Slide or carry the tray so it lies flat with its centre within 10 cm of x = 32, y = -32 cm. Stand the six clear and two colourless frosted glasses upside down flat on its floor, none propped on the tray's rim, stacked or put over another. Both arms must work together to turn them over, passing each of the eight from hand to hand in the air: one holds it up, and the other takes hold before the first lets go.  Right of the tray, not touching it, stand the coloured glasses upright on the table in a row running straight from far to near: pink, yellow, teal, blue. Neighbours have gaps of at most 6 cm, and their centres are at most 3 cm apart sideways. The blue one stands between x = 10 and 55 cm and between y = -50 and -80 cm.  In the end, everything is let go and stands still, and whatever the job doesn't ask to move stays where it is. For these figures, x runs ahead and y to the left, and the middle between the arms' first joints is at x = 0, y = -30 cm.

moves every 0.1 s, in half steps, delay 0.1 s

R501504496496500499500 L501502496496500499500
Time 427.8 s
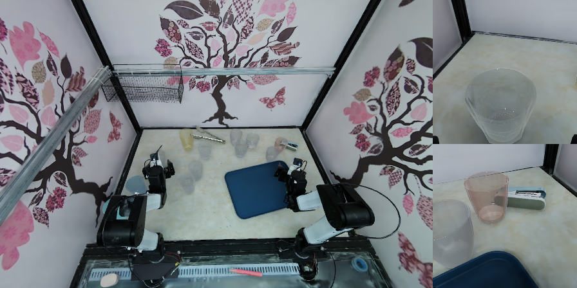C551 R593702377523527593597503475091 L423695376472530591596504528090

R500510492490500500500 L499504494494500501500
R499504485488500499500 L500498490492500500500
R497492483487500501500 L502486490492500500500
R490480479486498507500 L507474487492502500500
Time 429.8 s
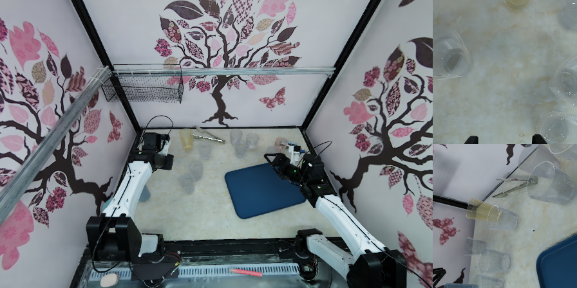C551 R552666361437529572546589505091 L441678362507588548598502482036

R415460465494460566500 L535490415468522495500
R425472468491464560500 L530496437478518495500
R433476471493468552500 L529498453484516497500
R446478476495474542500 L525508471490512498500
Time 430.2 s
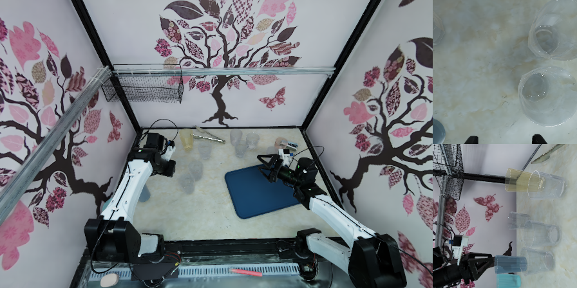C551 R540667357419514557518598501091 L445679352512593534596498474036

R457482481497480534500 L521518478492510498500
R473482484501486525500 L516524483492508498500
R480486488503490517500 L511526486492506498500
R488484491504492511500 L508514493
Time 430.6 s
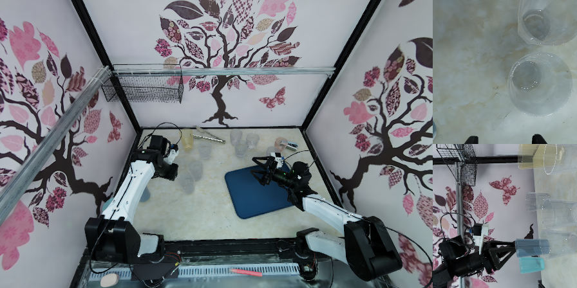C551 R535668355414507551506600496091 L447681350512595530596497471036

R491486494505494505500 L507508497
R495488495505496503500 L506504499
R495490495505498503500 L506502499
R497490495 L506502499
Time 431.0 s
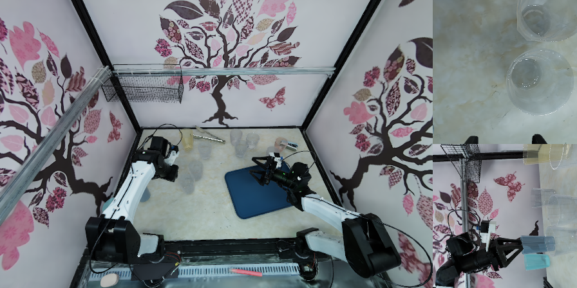C551 R535667355413505549503600496091 L447683349513595529595496470036

R497492495 L506502499
R498496498 L506502499
L504502499
hold
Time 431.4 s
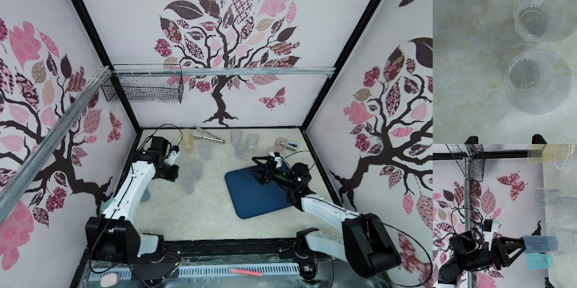C551 R534665354413502549502600499091 L448683349514595529595496469036

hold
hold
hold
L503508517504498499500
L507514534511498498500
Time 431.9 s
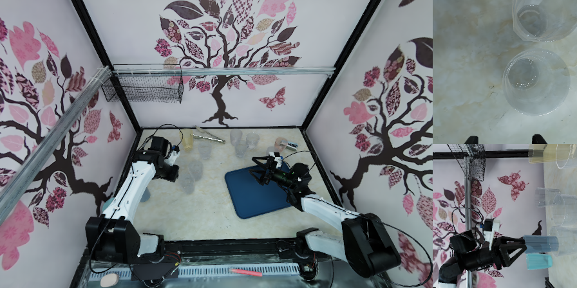C551 R534665354413502549502600499091 L448683350514595529595496469036

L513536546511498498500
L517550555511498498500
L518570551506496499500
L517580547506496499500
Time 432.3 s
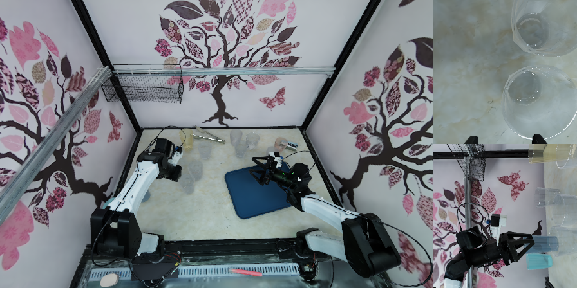C551 R534665354413502549502600499091 L450692355515594530594496467036

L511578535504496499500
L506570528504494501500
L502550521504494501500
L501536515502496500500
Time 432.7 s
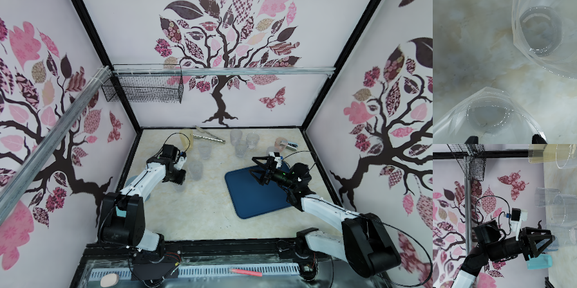C551 R534665354413502549502600499091 L452704357515595528594495467036

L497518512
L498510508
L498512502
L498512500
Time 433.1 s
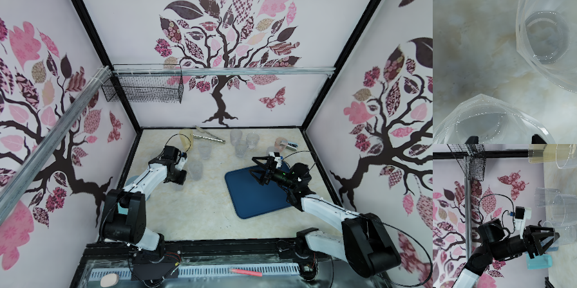C551 R534665354413502549502600499091 L452706358514594530594496467036

L498512498
L498512498
L498512498
L499510496
L499510496496496499500
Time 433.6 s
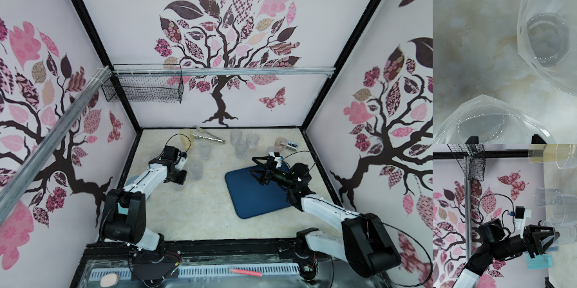C551 R534665354413502549502600499091 L452706359514594531594496467036

L499510494496496499500
L499510494
L499508494
L500508492
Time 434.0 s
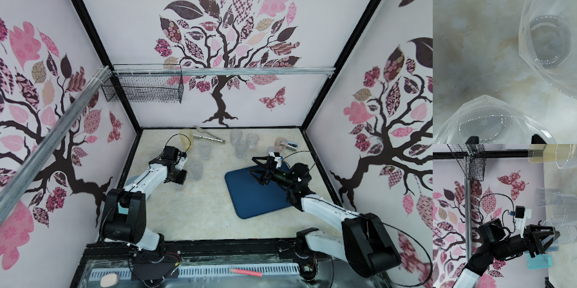C551 R534666354413502549502600499091 L452707359514594531595496469035

L500508492
L500506492
L500496498
L500494500
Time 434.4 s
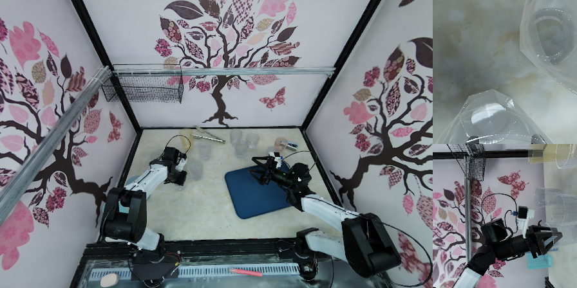C551 R534666354413502549502600499091 L452708358514595529595496469035

L500494500
L499490496498502502500
L497486493
L496480491496502501500
L495472493
L493460496
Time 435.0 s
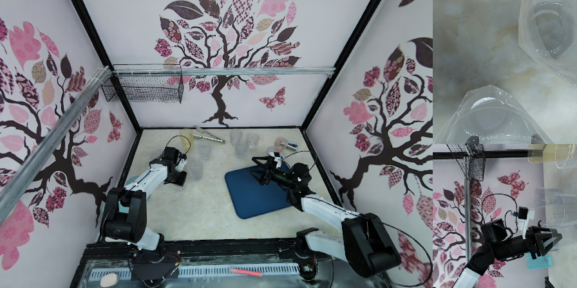C551 R534666354413502549502600499091 L452708356514595526595495469035

L491448502502502500500
L487436505504504501500
L480428506508504502500
L473422502508504502500
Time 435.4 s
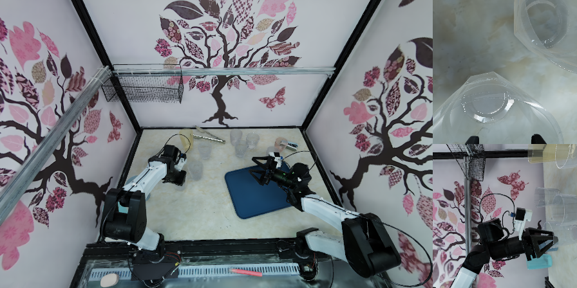C551 R534666354413502549502600499091 L451704355514596522595493469035

L467422499508506502500
L459418499508506500500
L453418500508506500500
L449420499510504502500
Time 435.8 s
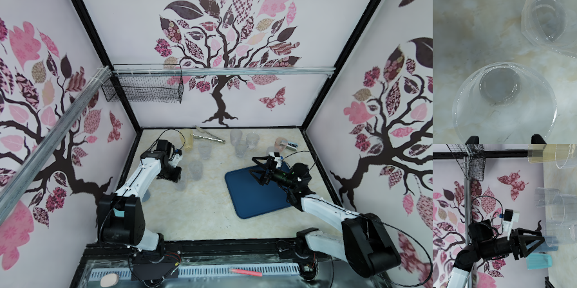C551 R534666354413502549502600499091 L447696355515596522595492469035

L449424501512502503500
L454434502512502503500
L462440506514502503500
L476454507514502503500
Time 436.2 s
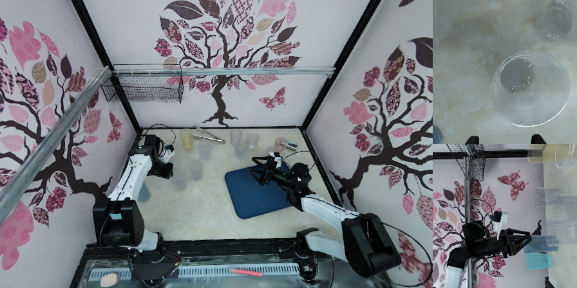C551 R534666354413502549502600499091 L439688355515596524595493471035

L486464507512504503500
L492468507512504503500
L492468509512502503500
L492468510514502503500
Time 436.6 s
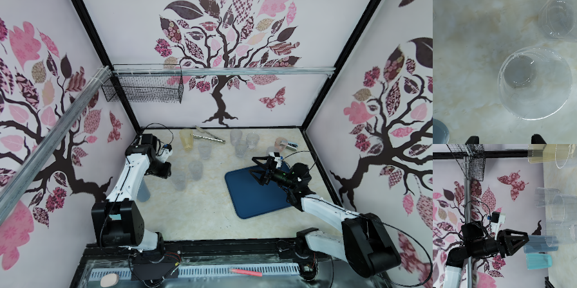C551 R534666354413502549502600499091 L438687354515596523595492470035

L491468512514502503500
L494472511512502503500
L496482509508500502500
L497494503
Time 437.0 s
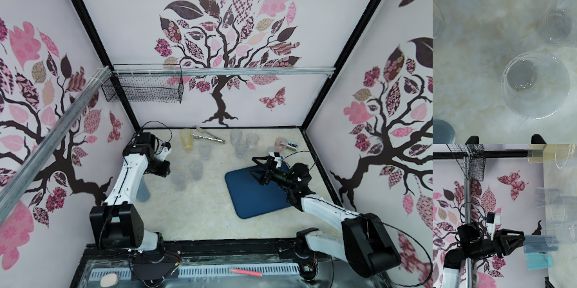C551 R534666354413502549502600499091 L437683355515595528595495469035

hold
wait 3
L501510516506498501500
L501518533510498502500
L507542544510498500500
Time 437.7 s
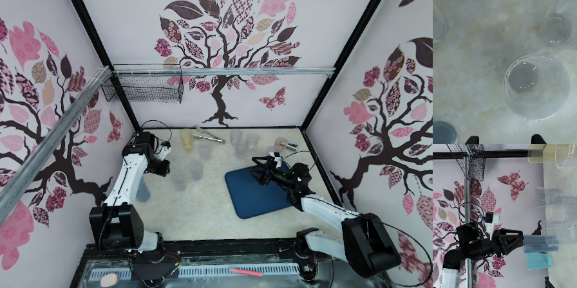C551 R534666354413502549502600499091 L437683357514594531595496469035

L512564548508498502500
L517592543502498500500
L521608537498500502500
L516604528496498501500
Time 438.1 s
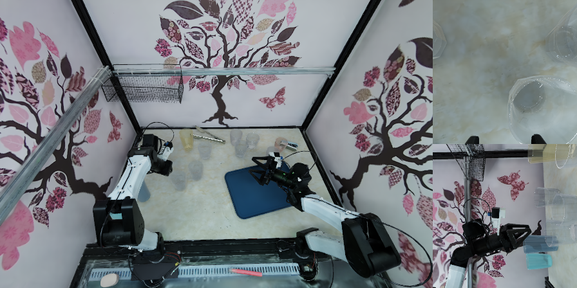C551 R534666354413502549502600499091 L438691361515593533595496468035

L512594521496498501500
L508572512496498501500
L507560506496498501500
L505542503
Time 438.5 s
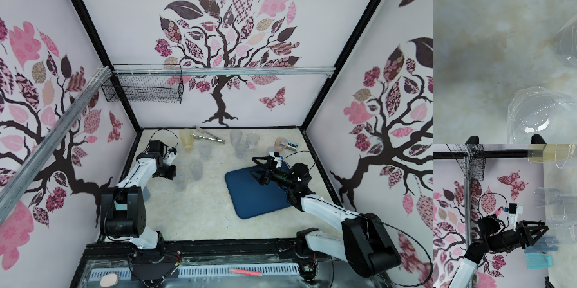C551 R534666354413502549502600499091 L440703363515594530595495468035

L506532501
L504526499
L503524497493498503500
L502522492493498503500
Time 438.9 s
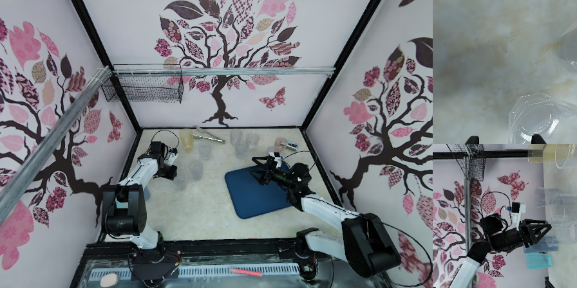C551 R534666354413502549502600499091 L441706364515594530595495468035

L499514494
L499506496
hold
hold
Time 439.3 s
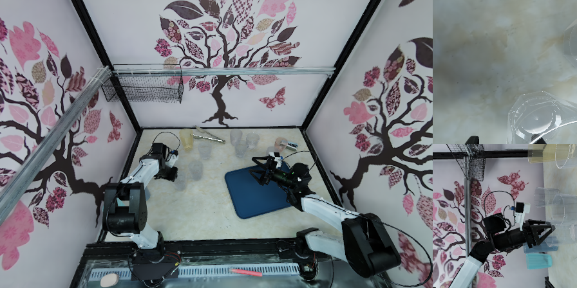C551 R534666354413502549502600499091 L441708363514595529595495469035

hold
L502500500500500500464
L502500500500500500464
L502502500500500500485
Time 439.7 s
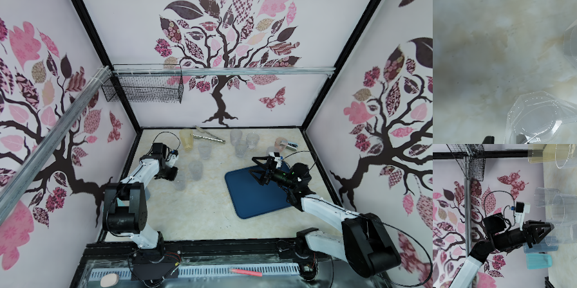C551 R534666354413502549502600499091 L441708363514595529595495469008

L498502500500500500492
L498502500500500500492
L498502500500500500492
L498492489494500499492
L499482477490500500492
L500456471486500499492
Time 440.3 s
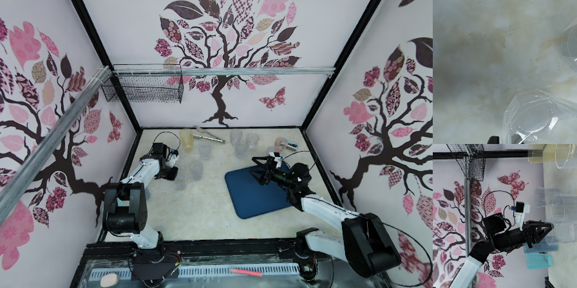C551 R534666354413502549502600499091 L441708363514595528595495469008

L501430467484502499492
L501390478490502500492
L502364482
L506346489501500496492
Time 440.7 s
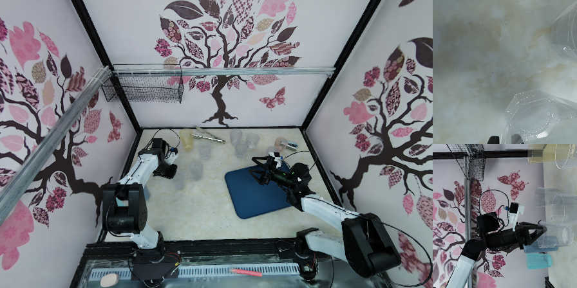C551 R534666354413502549502600499091 L441697362514596523595494470008

L510340494504500493492
L524356503507500485492
L537376510511500478492
L562414517510498465492
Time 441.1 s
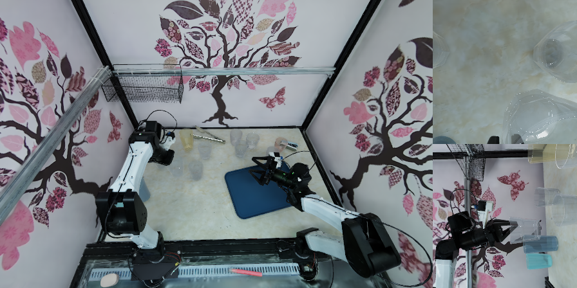C551 R534666354413502549502600499091 L442673366516593532595494469008

L580438529512500455492
L603456543516500444492
L621458555524502434492
L638462562529502424492
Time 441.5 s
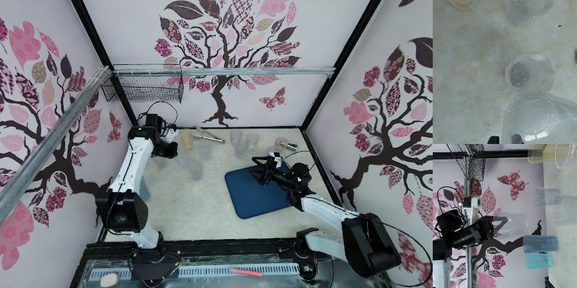C551 R534666354413502549502600499091 L452669370531588535593479470008

L649466561528502418492
L650458553525502413492
L647444548526502409492
L634436535520502408492
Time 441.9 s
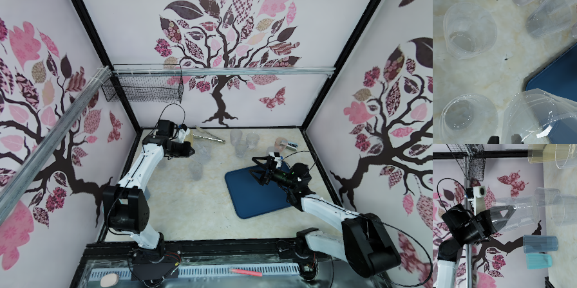C551 R534666354413502549502600499091 L475674377560569540580447471008

L620430522515502409492
L605426506511504410492
L593422497506504413492
L579422486502504416492
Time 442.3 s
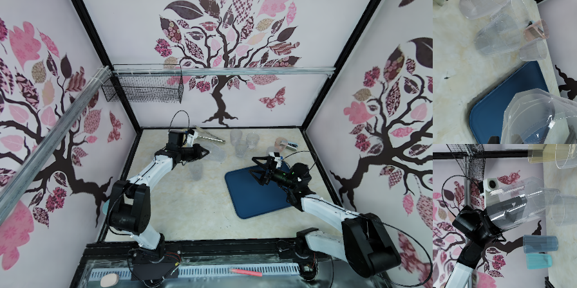C551 R534666354413502549502600499091 L490677377580544541555420478008

L568422480499506420492
L557432471496506425492
L548444465492506431492
L539450461491506439492
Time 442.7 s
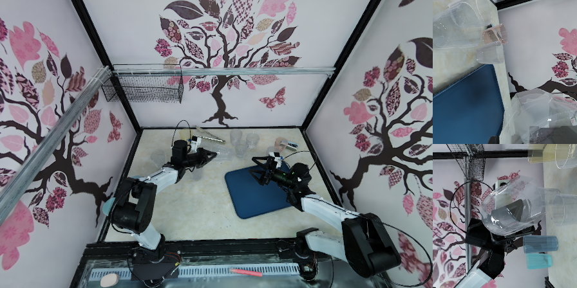C551 R534666354413502549502600499091 L499677373589520540526404490008

L533452462492506443492
L524454466494506452492
L518460471496506460492
L513462478500504471492
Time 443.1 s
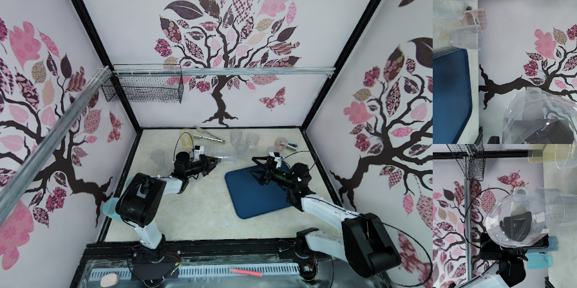C551 R534666354413502549502600499091 L503679367593506537505400503008

L512466482503504478492
L508466490507502485492
L505468495510502490492
L500470500512500492492
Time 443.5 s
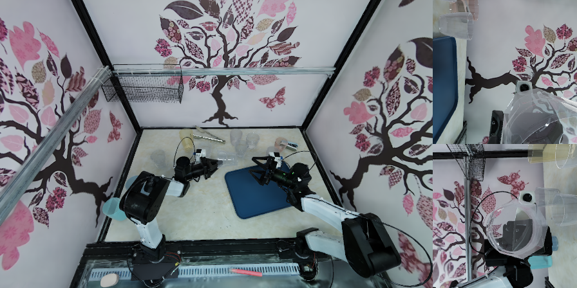C551 R534666354413502549502600499091 L505678365593501536499400507008

L500472500511500494492
L500474500511500494492
L500476500511500494492
L500478500511500496492
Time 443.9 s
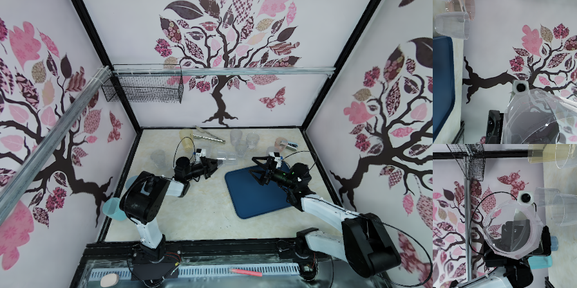C551 R534666354413502549502600499091 L505677365593500536498400505008

L500484500507500497492
L500492500
L500494502
L502496502
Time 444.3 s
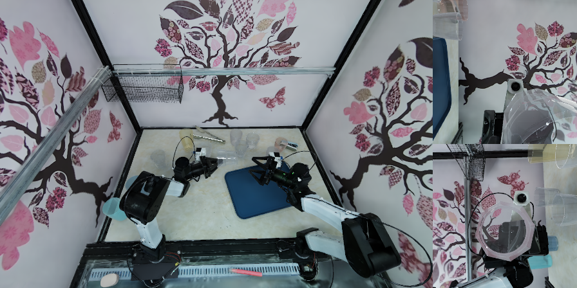C551 R534666354413502549502600499091 L505675365593497536496400502008

L502496502
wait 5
R494498509502504500500
R488494518502508500500
R469494528502508500500
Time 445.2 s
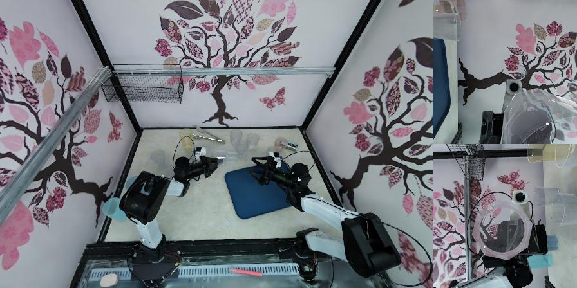C551 R533667354412503548502600498091 L505675365593497536496400501008

R457488538504510501500
R441482547508510502500
R432478549510508502500
R439476548510508502500
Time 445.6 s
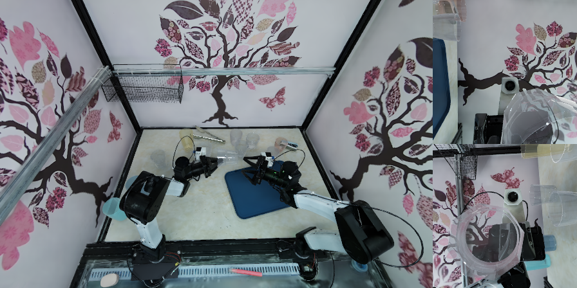C551 R524669357412506547504600495091 L505675365593497536496400502008

R447474546509508504500
R465474540509508504500
R473476531507506504500
R487482524505506503500
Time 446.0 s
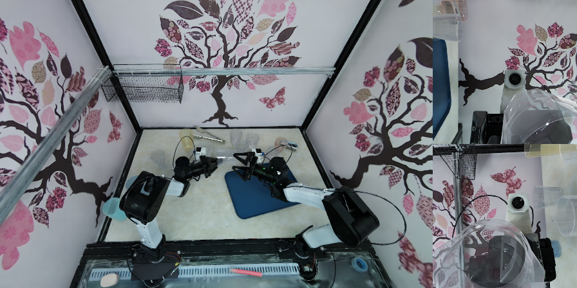C551 R515668361412505547504600496091 L505675365593497536496400503008

R494482517505506503500
R499484514505506503500
R501484515505506503500
R501484513505504503500
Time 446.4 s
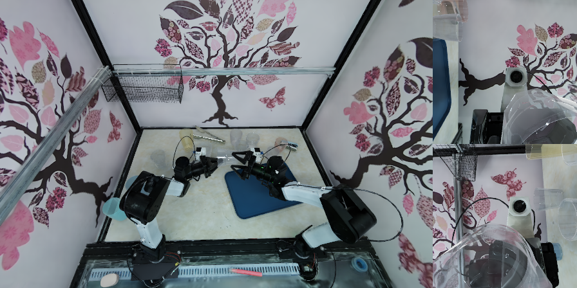C551 R514668362412505548504600496091 L505675365593497536496400503008

R499484512505504503500
R500484510506504501500
R500486508
R501492504
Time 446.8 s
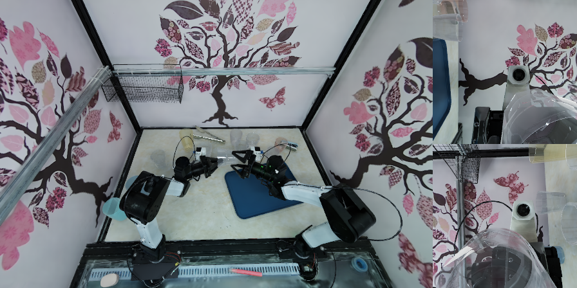C551 R514667364413504549503600498091 L505675365593497536496400503008

hold
hold
hold
R500500500500500500460
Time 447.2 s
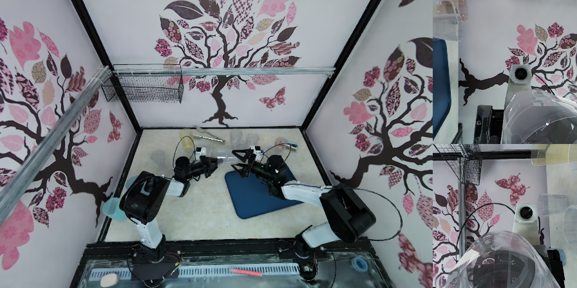C551 R514666364413503550503600498091 L505675365593497536496400503008

R498500500500500500460
R498500500500500500460
R498502500498498500460
R498502500498498500460
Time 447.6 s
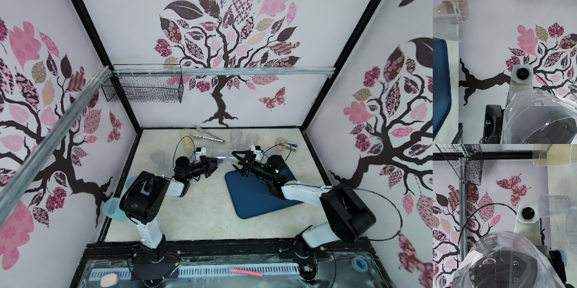C551 R514666364413503550503600499070 L505675365593498536496400503008

R498502500498498500460
L498498498502500498523
L498498498502500498523
L498500498500500500517
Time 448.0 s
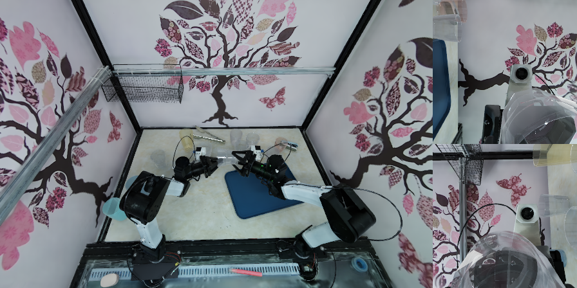C551 R514666364413503550503600499070 L505674365593496536495400500029

L498508500
R507504495500496500490 L487518493493504505500
R514510491498494498490 L476524489492508507500
R535518491496494491490 L455532492489508512500
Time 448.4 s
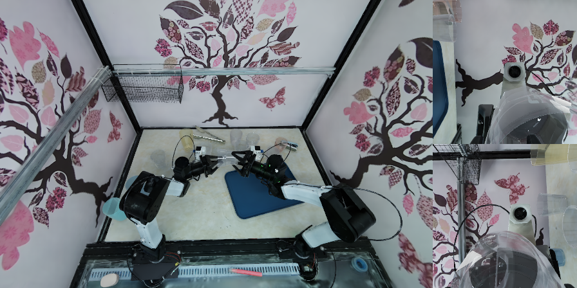C551 R514666364413504548503600498070 L504673365594495534495400499029

R554528495493496484490 L434538500488504516500
R566534498493500476490 L433542506489502522500
R564540495492500470490 L443542506490504527500
R555540489493498464490 L460546506490508535500
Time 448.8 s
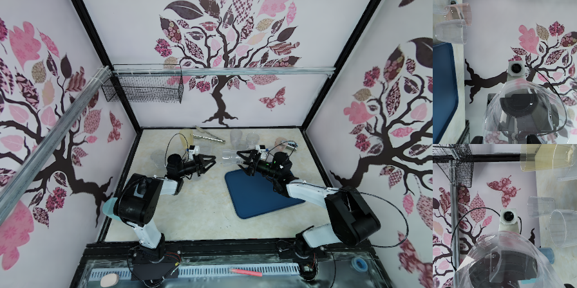C551 R522669366414511549510599496070 L495675366594501535501400500029

R553536491494496460490 L469544512490510537500
R556524498498494454490 L472538516493510541500
R561520501501494449490 L474542515490510545500
R570522499500494443490 L472546515489512549506
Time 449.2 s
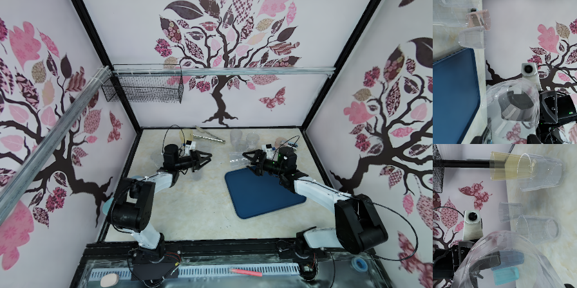C551 R531673369419531550532595493070 L491675372593518533520402496029

R575526494497494438490 L471546510489512553506
R587530484496496434490 L463550510489512559500
R597528478497498430490 L457564509486512566500
R606532463495498427490 L445572507484514574500
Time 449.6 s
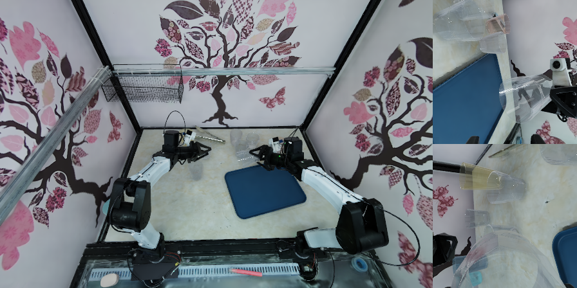C551 R543674371431552550558581495070 L488670378588537531543411486034

R612530453495498427490 L434572500485514581500
R619524442496498425490 L423564488488514585500
R623520434496498425490 L413556475491516590500
R624516428498498426490 L404554459491516590500
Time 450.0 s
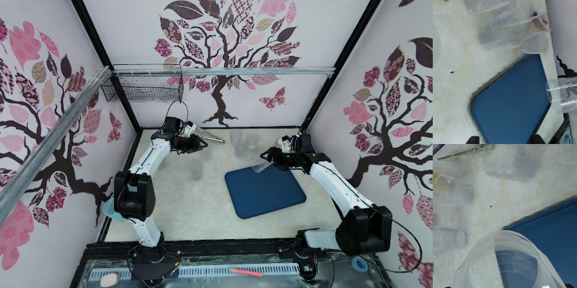C551 R557676368450570551579561494070 L482671383573561531568429479034

R625516425497498428490 L399552448491516590500
R623514422497500430490 L399552437490514586500
R619514421496500434490 L402542432493512582500
R607516423494500441490 L413530438497510571500
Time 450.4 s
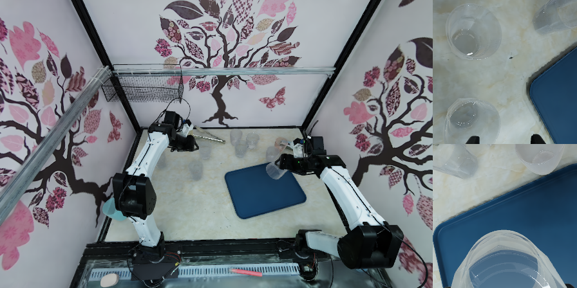C551 R577676359479582553596528494070 L467674380541586531590467472034

R598522425493502447490 L428518446501510560500
R581528429491502457490 L447538452496508546500
R567528437491502465490 L460560459490506537500
R550524449491504474490 L474574468484504527500
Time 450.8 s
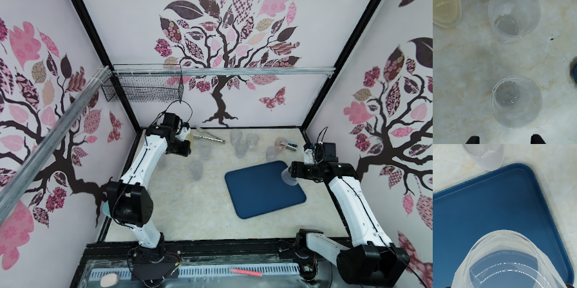C551 R590677350498584554600507493070 L460675374522591535594490467034

R536522459492504482490 L485568476486502519500
R523520470492502488490 L489546483489502512500
R516518475493502492490 L491534486490502508500
R509518479493502496490 L491526486490500506500
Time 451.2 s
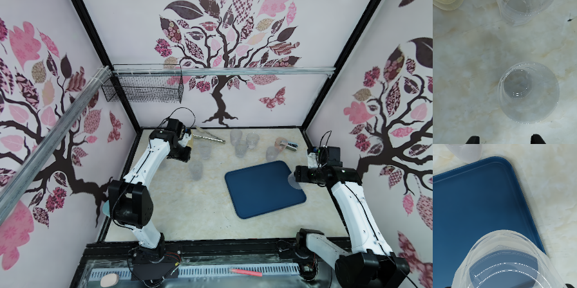C551 R594678348504584554600500492070 L459680373518593533594494466034

R507518479494502499490 L491524484489500506500
R506516481494502499490 L492526482489500506500
R506516481494504499490 L492526482487500505500
R503512484 L492524482489500506500
